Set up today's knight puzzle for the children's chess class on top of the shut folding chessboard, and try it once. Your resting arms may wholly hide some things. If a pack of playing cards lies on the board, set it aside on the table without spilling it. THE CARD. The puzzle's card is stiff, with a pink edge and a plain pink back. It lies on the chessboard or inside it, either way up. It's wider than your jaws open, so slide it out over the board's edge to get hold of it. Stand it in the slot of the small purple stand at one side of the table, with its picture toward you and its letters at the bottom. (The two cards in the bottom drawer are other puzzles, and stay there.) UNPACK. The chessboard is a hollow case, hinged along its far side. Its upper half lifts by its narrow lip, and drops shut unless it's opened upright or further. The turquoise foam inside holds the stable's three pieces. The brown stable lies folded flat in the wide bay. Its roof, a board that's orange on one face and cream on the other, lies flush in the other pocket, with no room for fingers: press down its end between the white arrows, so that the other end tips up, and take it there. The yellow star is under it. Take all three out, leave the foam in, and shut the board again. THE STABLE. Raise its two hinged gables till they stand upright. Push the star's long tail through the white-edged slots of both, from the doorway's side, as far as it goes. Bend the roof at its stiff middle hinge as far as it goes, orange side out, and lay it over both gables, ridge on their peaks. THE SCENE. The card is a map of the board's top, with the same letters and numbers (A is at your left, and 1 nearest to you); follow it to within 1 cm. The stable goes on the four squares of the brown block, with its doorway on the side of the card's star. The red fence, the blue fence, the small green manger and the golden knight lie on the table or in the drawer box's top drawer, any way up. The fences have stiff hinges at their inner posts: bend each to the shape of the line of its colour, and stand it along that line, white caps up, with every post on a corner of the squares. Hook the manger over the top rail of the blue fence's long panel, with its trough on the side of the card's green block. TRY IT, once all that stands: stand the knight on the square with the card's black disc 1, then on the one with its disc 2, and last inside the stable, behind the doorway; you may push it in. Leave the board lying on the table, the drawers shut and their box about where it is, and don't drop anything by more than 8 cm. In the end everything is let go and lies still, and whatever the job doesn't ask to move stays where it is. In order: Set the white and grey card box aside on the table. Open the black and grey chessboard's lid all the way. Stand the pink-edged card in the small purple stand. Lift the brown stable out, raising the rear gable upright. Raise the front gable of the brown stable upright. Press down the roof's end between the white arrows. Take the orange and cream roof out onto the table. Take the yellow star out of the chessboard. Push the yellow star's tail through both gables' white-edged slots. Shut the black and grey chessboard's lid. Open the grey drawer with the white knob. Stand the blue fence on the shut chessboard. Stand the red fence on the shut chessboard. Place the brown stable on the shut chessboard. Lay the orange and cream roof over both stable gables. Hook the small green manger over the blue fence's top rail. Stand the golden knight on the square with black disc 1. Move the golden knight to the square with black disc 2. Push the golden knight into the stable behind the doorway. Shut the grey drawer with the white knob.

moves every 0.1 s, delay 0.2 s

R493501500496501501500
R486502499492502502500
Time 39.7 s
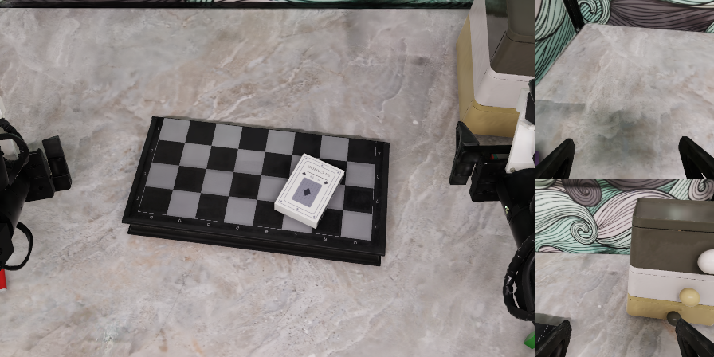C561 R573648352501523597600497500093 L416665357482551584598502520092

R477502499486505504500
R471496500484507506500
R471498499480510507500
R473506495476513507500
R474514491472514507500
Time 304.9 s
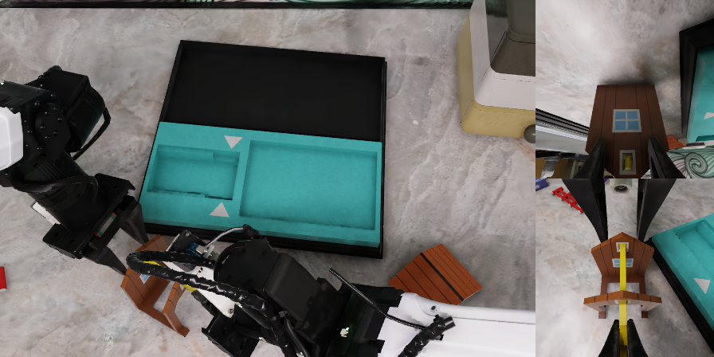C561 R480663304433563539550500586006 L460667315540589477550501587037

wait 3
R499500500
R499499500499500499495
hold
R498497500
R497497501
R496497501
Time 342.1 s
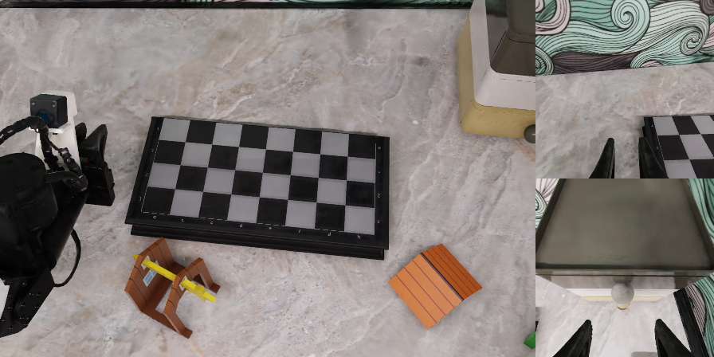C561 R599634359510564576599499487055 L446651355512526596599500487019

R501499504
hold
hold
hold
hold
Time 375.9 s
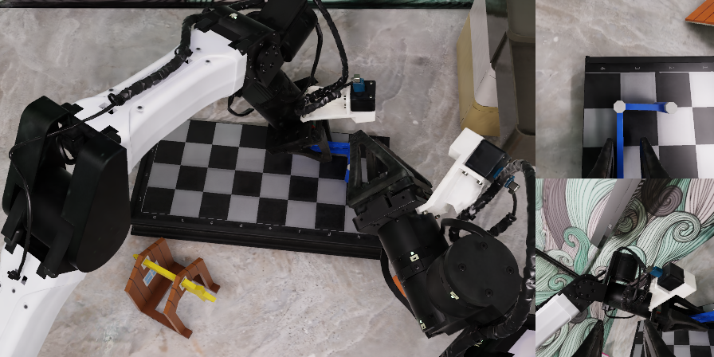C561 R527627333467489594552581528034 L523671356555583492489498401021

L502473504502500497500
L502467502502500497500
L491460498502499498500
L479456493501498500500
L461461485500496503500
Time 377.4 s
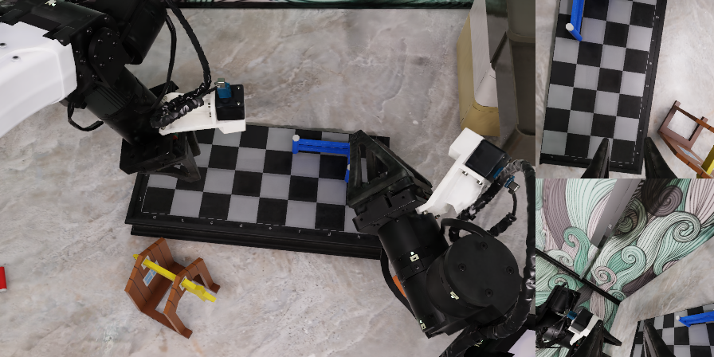C561 R527627333467489594552581528034 L473653338540592500507497400028

L422516470498496513500
L423517468497496513506
L423518467497497513506
L423520466496497513505
L424521465495497513500
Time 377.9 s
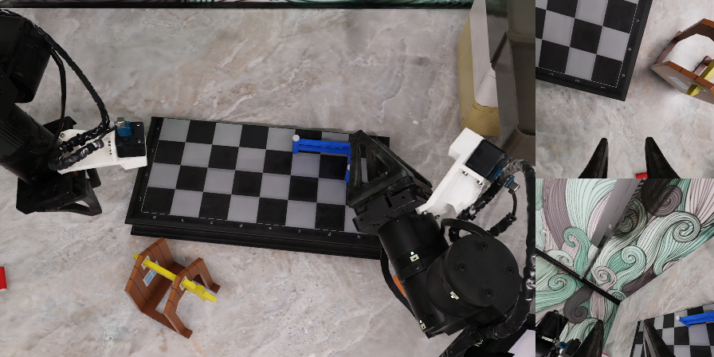C561 R527627333467489594552581528034 L443657329527596505518500402034

L425523465495498513500
L426524464495499512500
L427526465495499512500
L427527467496499512500
L436528472497501511505
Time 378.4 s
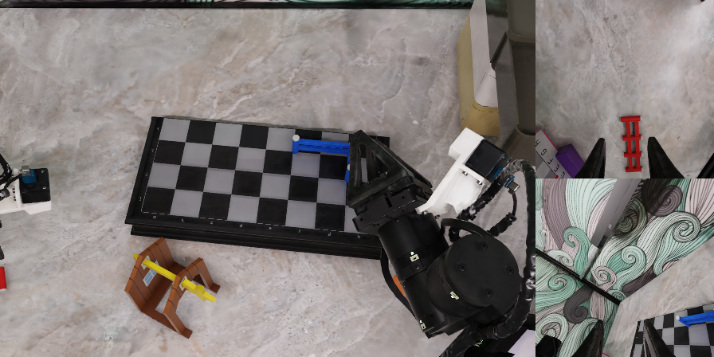C561 R527627333467489594552581528034 L412665317512599503530499405035

L444528475497502510505
L460527482497503508500
L470528486497503505500
L482525489496503503500
L489522491496503501500
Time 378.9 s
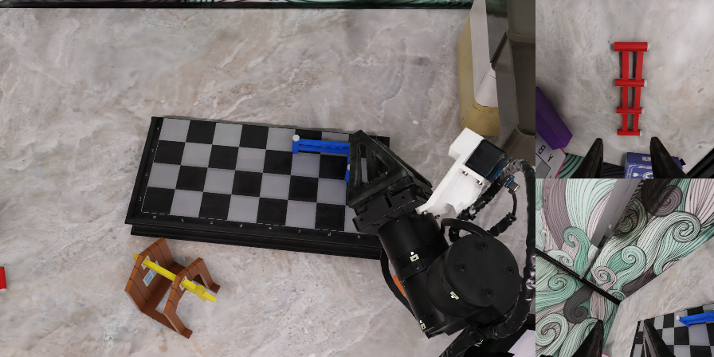C561 R527627333467489594552581528034 L391673309500600504534503406040

L495516493496502500500
L498513492496501499500
L500511491495501498500
L501510490495500498500
L502510490495500498500
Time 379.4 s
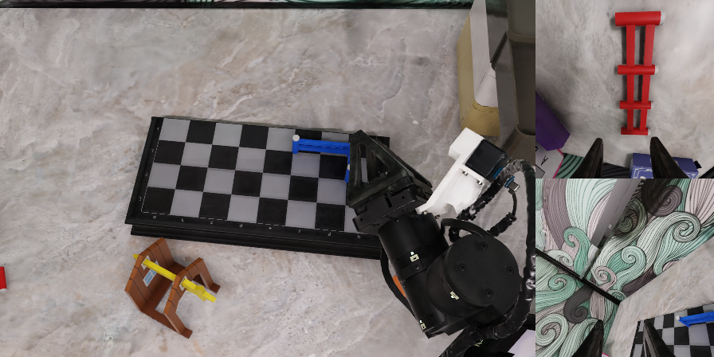C561 R527627333467489594552581528034 L388676310497600505532505405040

L502510490495500498500
L502509491495500498500
L502505494497500498500
L501502497
L501500498
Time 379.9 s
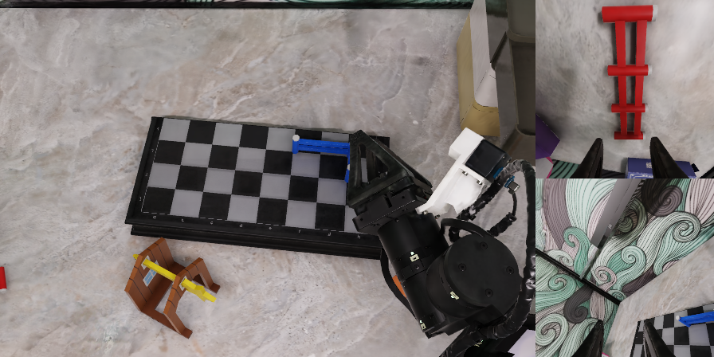C561 R527627333467489594552581528034 L388679308498600501532501405040

L502500498
L502500498
L502500499
hold
hold
hold
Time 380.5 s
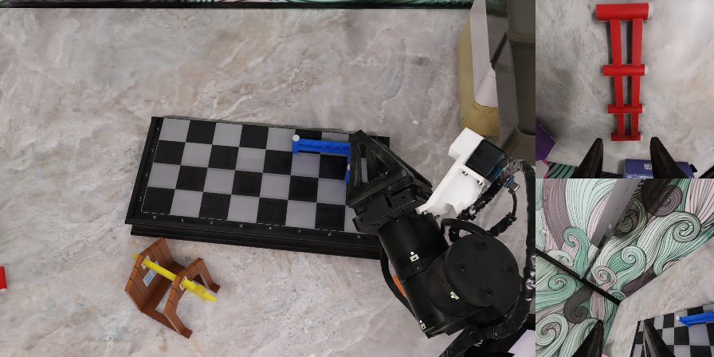C561 R527627333467489594552581528034 L388679307499600500532500405040

hold
L502506501
L504514502
L503517502
L501517504
L498511507
L497507508503499502500
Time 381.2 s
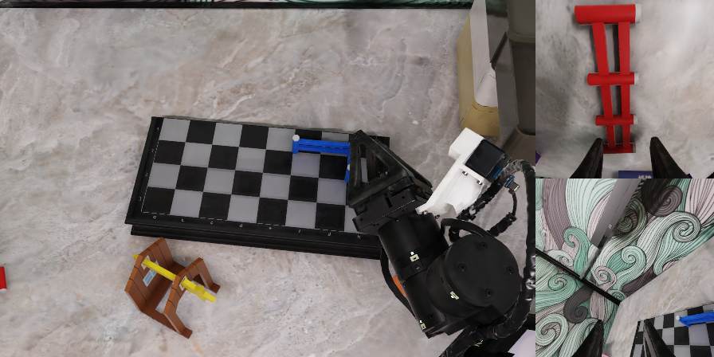C561 R527627333467489594552581528034 L389683305501600497531497405040

L498504507502499502500
L498502506
L499502505
L499501505
L499501505
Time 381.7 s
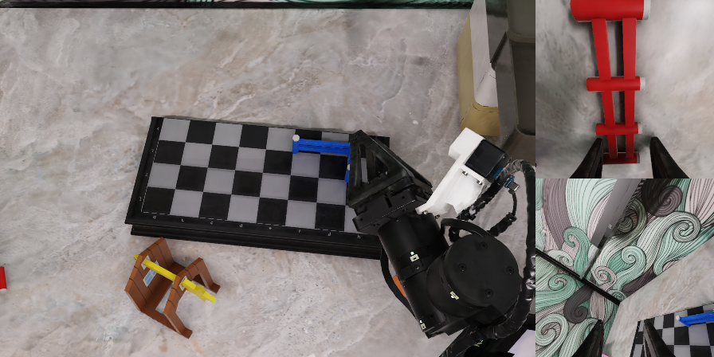C561 R527627333467489594552581528034 L389685306500600499532499405040

L500501504
L499500503
hold
hold
L499500500500500500460
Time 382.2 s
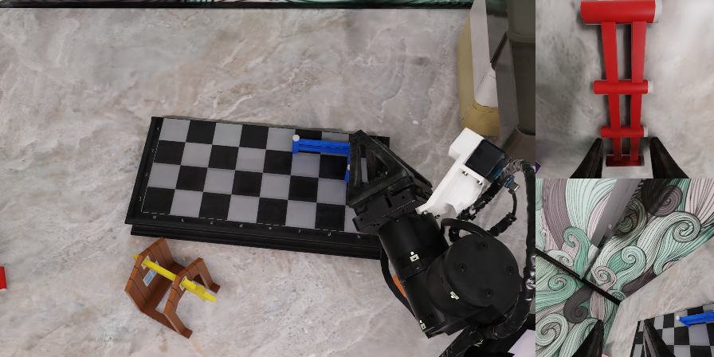C561 R527627333467489594552581528034 L389685307499600500532500405040

L500500500500500500460
L500500500500500500481
L500500500500500500480
L500500500500500500480
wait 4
R494501497499499501500 L500493500
R489502494 L500487500
R479503488498498503500 L505474501
R471505484497497504500 L509461503502500499490
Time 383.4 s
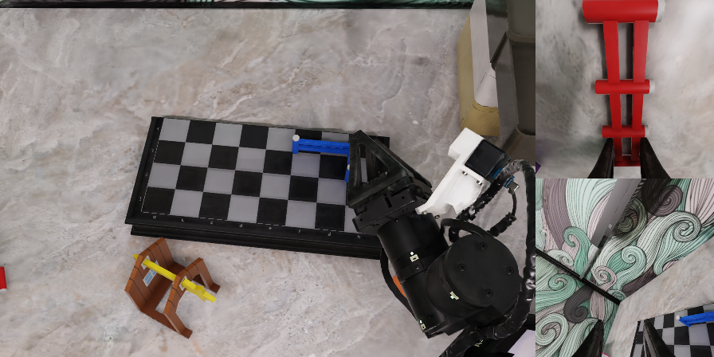C561 R526627332466489593552581529034 L389685307499600499533499405021

R460506477496497507500 L531455508505499497490
R453505473495497509500 L552456510506498494490
R455504473495499510500 L570461510505498489490
R462503478496501510500 L576464509505495487490
R475502485496503510500 L574463509505493486490
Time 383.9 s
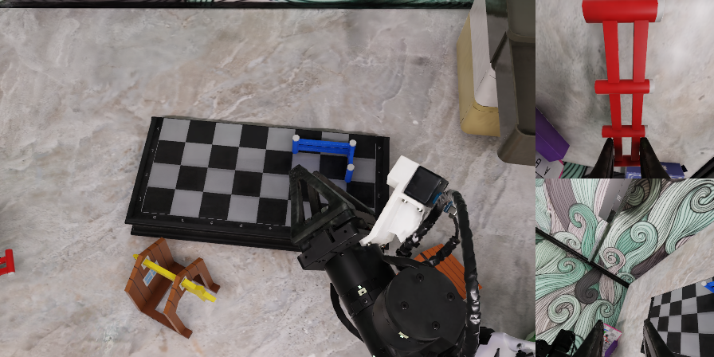C561 R506630322455493589546584530034 L401672310501600503529503404021

R482502489497503508500 L574462511506491487490
R490500493498503507500 L573460512507491486490
R494500495498502505500 L573461513507490486490
R498501497498502504500 L572460513507490486490
R500502499499502503500 L572460514507490486490
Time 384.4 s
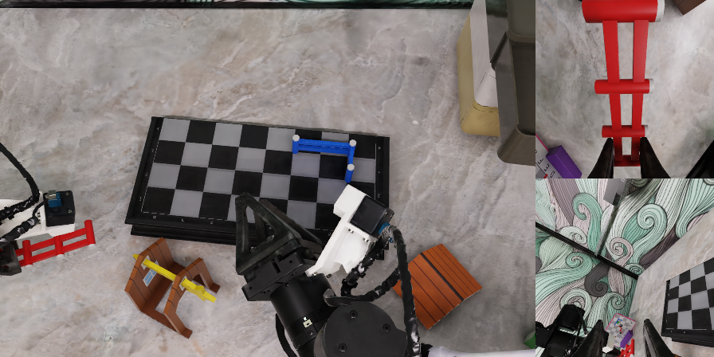C561 R496630317456492589540588528034 L430661314513599509529505404021

R500502499 L571459515507490485490
R500502499 L571459516507490485490
R499502499 L572460518506490485490
R499502499 L573461520506491485490
R499502499 L567464520507491486490
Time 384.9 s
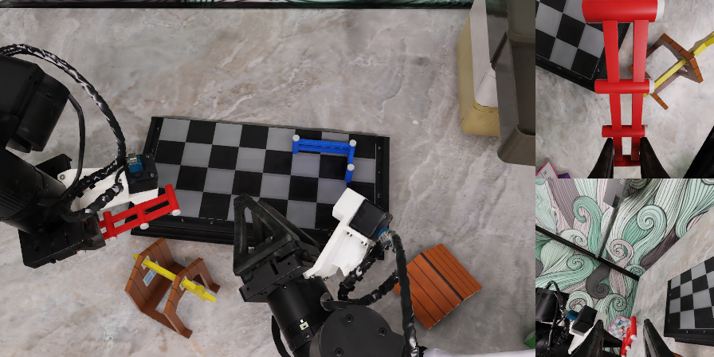C561 R496630317457491590538588527034 L458648317524596515533507406021

L559465520507492487490
L546470518507493489490
L536474518507494491490
L525479515506495493490
L519481514506496494490
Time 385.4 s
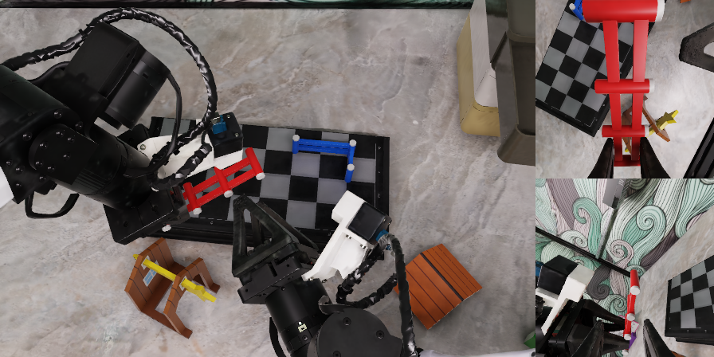C561 R496631317458491590537589526034 L480640320533593519539506408021

L513483512506497494490
L510485511506498495490
L508486510506499495490
L508486510506499496490
L508486510506500496490
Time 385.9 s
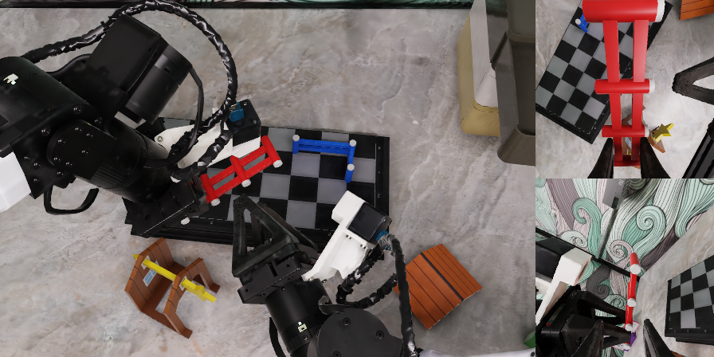C561 R496631317458491590537589526034 L482639321533592520542505409021

L508486510506500496490
L507487509506500496490
L505492507504500497490
L503496503502500498490
L501497501
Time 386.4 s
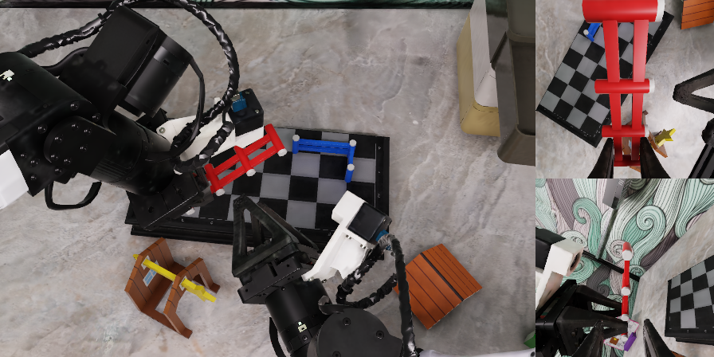C561 R496631317458491590537589526034 L484636323536590524542508410021

L500498500
L500498500
L500498499
L500498500
L499499499
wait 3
R500500504
R500499508
R499499511
R498500512
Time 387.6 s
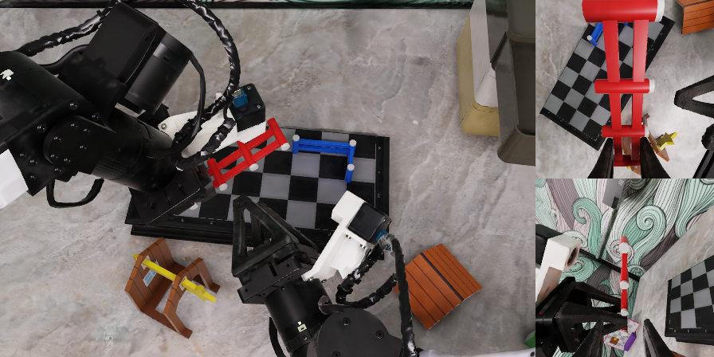C561 R496630317458491590537589527034 L485636324537590525542508410021

R497502512
R496502511
R495502510
R495502510
R495503510
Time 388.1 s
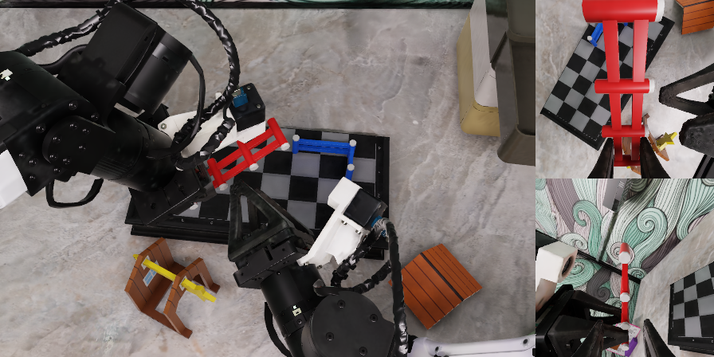C561 R495629321459490591537589527034 L485635323537589525542508410021

R495503511
R495503511
R495502511
R496502509
R497502507
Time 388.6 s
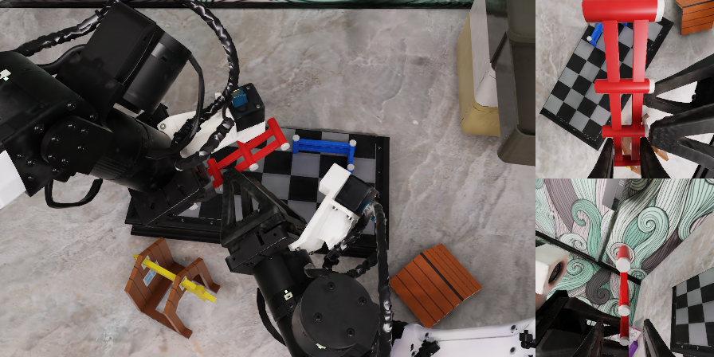C561 R493629324459490590537589527034 L485635323537589525542508410021

R499503505
R499503504
R500504503
R500503503
R500503503
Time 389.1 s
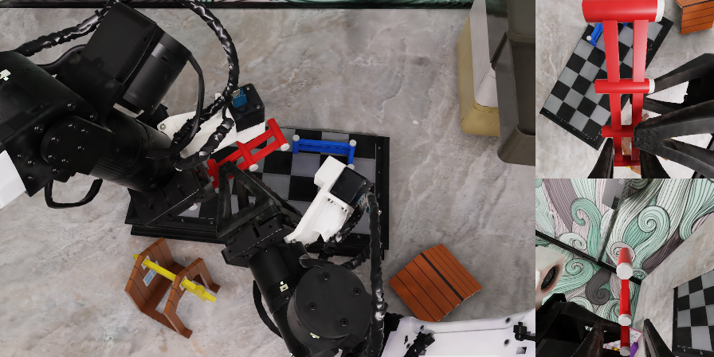C561 R492629326458490590537589527034 L485635323537589525542508410021

R501503503
R500502502
hold
hold
hold
R501500500500501500466
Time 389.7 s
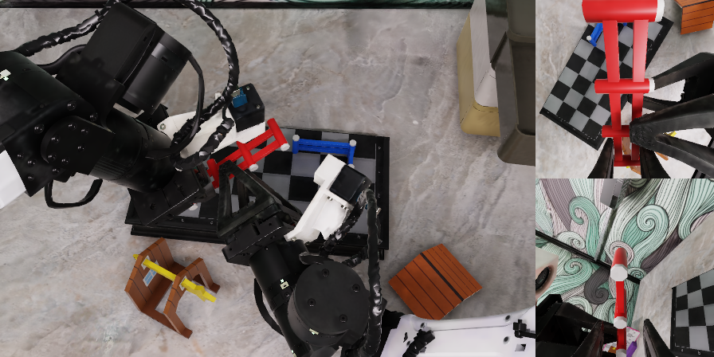C561 R492630326457491590538589526034 L485635323537589525542508410021

R501499500500501500466
R501500500500501500486
R501501501
hold
hold
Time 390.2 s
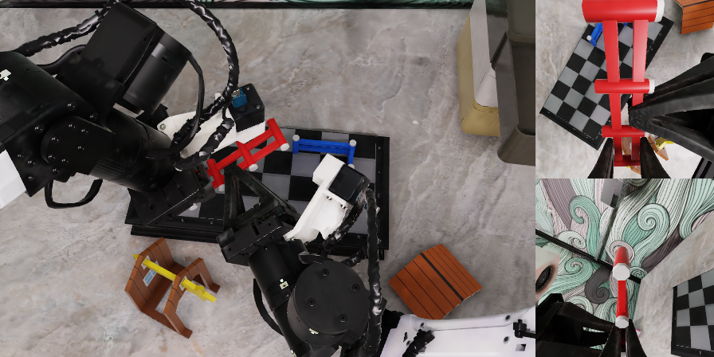C561 R492630326457491590537589526004 L485635323537589525542508410021

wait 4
R501501500498500504497 L500501501502500496490
R501502500496500507497 L500501502504500492490
R502503501494499513497 L501502501507501487490
R502502501492499517497 L503501502508502484490
R504502502491499520496 L504500503510502482490
R505502503490499521497 L506499504510503481490
R506501503490499522497 L507498505511503481490
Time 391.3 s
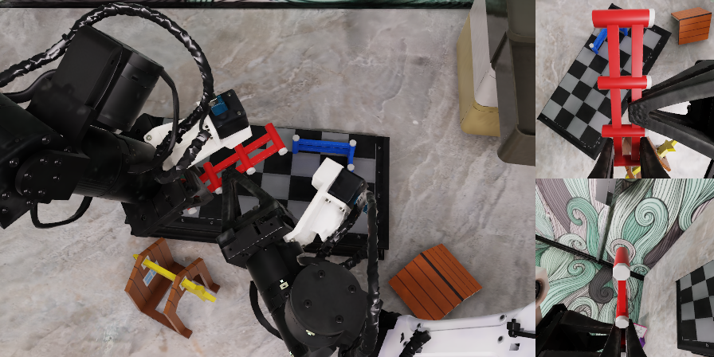C561 R491631326456492589526594521004 L484637323550581531544507410021

R507501503490500523497 L508497505511504481490
R507501503490500523497 L508497505512504481490
R507501503490500524497 L509496505512504480490
R507500503490500524497 L510495505513504480490
R508499503490500525497 L510494506513504480490
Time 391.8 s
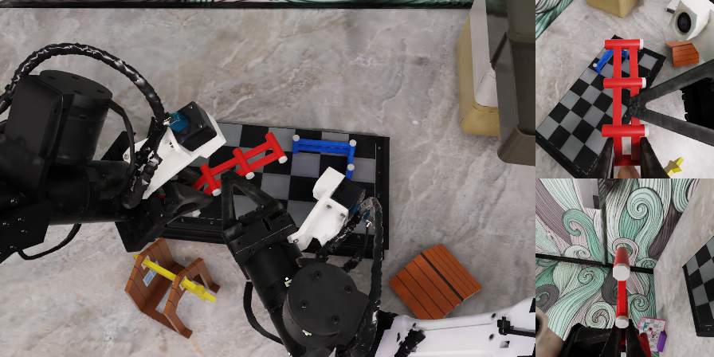C561 R491633326456493589504599509004 L484638323567564537544506410021

R508499502490500525497 L509493506513503480490
R507498502490500525497 L509492506514503479490
R507496502492500523497 L508490506513503482490
R507494502494500520497 L508488506512503485490
R507493502497501516497 L507488505510502490490
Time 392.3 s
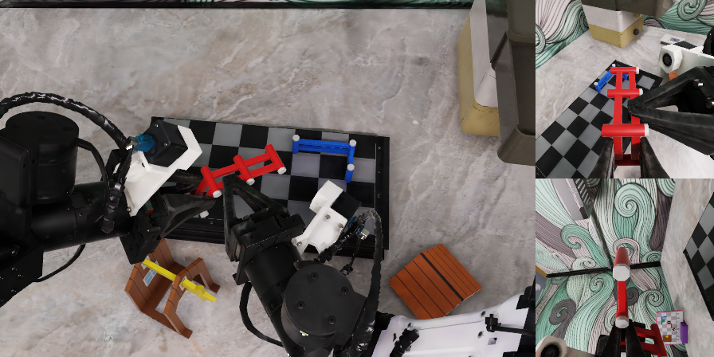C561 R491636326456495590481598496004 L485640324580543542544504410021

R506494501498501512497 L506490505508502492490
R506497501499501508497 L505493504506502495490
R505498501499501505497 L504495503504501496490
R505499500499501503497 L503497503503501497490
R505500500 L503498503503501498490
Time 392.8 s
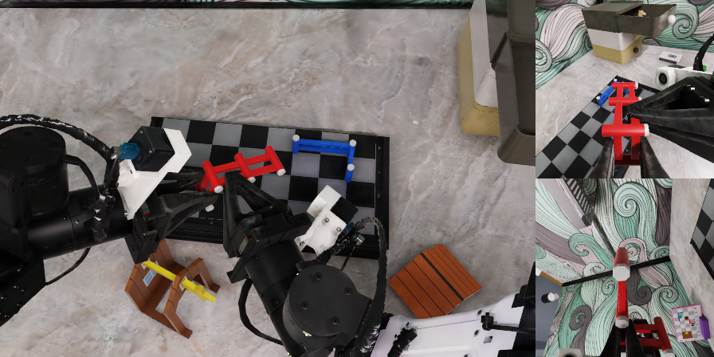C561 R491634326457492590469595494004 L486637325584533543543507410021

R504500500 L503498503503501498490
R503500500 L502498502
R502500499 L500498501
L500498501
hold
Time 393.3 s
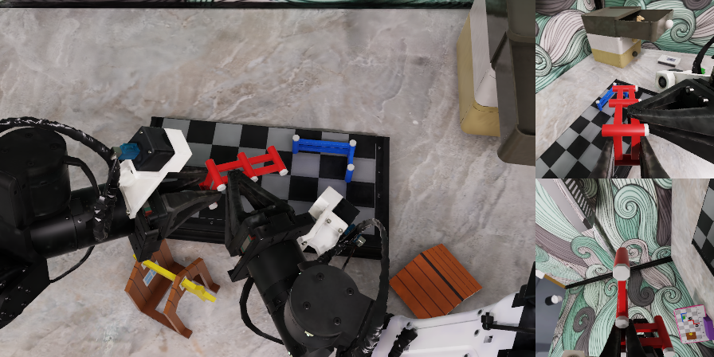C561 R492634327458492590467594493005 L487637325585530542542507410021

hold
hold
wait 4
L499499501500499500526
L500499501500500500526
L500499500500500500522
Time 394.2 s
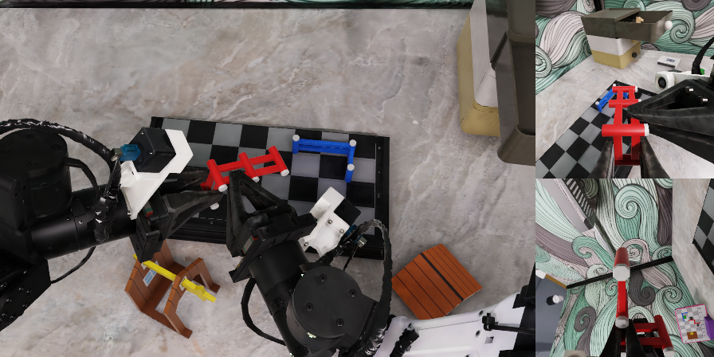C561 R492634326458492590467594493004 L488637325585530542542508410023

R498494501
R497491500502499503497 L499502500
R497491500502499503497 L499502500
R497491500502499503496 L494500497
R498491500502499503496 L489499494
R498491500502499503496 L480495489
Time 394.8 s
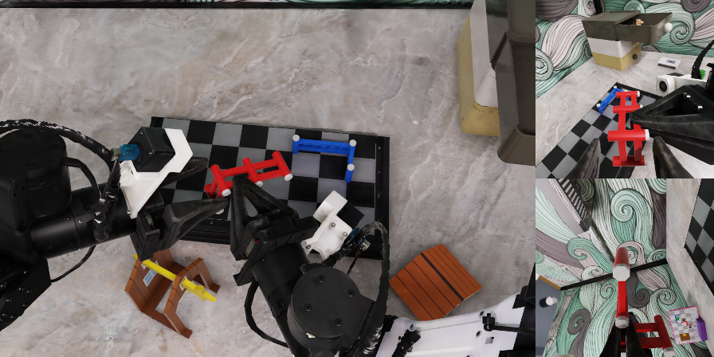C561 R493636326459495591470595492005 L488636325586529543542509410045

R498492500502499503496 L473493484
R498494500 L477498485488504494500
R498496500 L485505487477508487500
R498499500502497497496 L493510491467512482494
R498501499503495494496 L498508491463514477494
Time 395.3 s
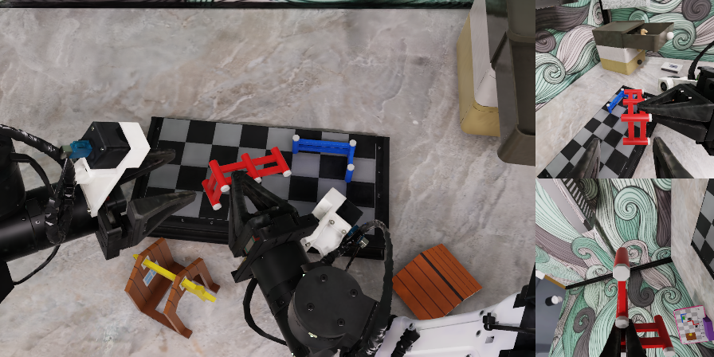C561 R493634327459492591467594494005 L478630324586525544544506410045

R498503497507489488496 L500499492465514475493
R498503494509484483496 L501490492469514473500
R497506491514478477496 L500489492473512476500
R494508488517474473496 L499491492476511479500
R490512485519470471496 L499491493480509483500
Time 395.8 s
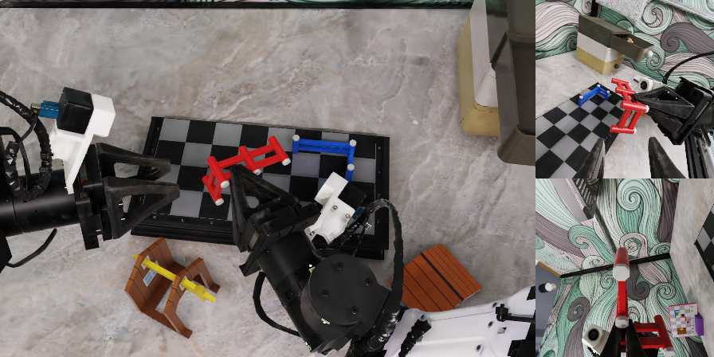C561 R493632328448489585478598499005 L477632324596514525529458414037

R488514482520468470496 L499491494482508485500
R487516479522466471496 L498493495486506489495
R488518477523465473496 L498495495489505491495
R488519476524464475496 L498497496493503494500
R488518476525463477496 L498500496495502497500
